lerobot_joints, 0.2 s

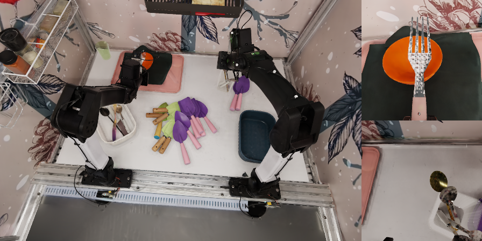R joints 20 102 93 -36 6 15, 477 -156 232, 69 14 -72, 8 -99 -11, 48. L joints -13 102 53 21 -13 -1, 487 230 129, 88 3 -47, -2 -99 -10, 12. Camera -131 -3 843, 45 2 -89, 7 -100 1
{"right_j1.pos": 19.7, "right_j2.pos": 102.0, "right_j3.pos": 92.9, "right_j4.pos": -35.8, "right_j5.pos": 5.6, "right_j6.pos": 14.5, "right_grip.pos": 55, "left_j1.pos": -12.9, "left_j2.pos": 101.8, "left_j3.pos": 52.7, "left_j4.pos": 21.1, "left_j5.pos": -12.5, "left_j6.pos": -1.0, "left_grip.pos": 13}

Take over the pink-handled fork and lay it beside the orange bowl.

{"right_j1.pos": 18.5, "right_j2.pos": 102.0, "right_j3.pos": 91.2, "right_j4.pos": -33.2, "right_j5.pos": 4.0, "right_j6.pos": 10.9, "right_grip.pos": 56, "left_j1.pos": -7.7, "left_j2.pos": 102.1, "left_j3.pos": 57.0, "left_j4.pos": 13.6, "left_j5.pos": -5.3, "left_j6.pos": -0.2, "left_grip.pos": 0}
